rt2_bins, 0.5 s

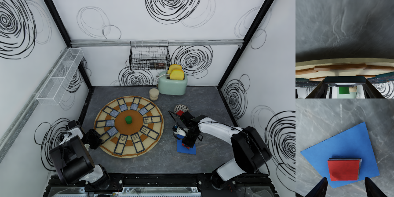R 220 -189 45, 1 -1 -100, 84 -54 1, 63. L 234 370 50, 35 -35 -87, 75 66 4, 54. Camera -123 66 885, 64 0 -77, 0 -100 0

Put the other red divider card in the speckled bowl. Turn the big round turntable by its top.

0 128 128 128 128 128 128 86 128 128 128 128 128 128 141
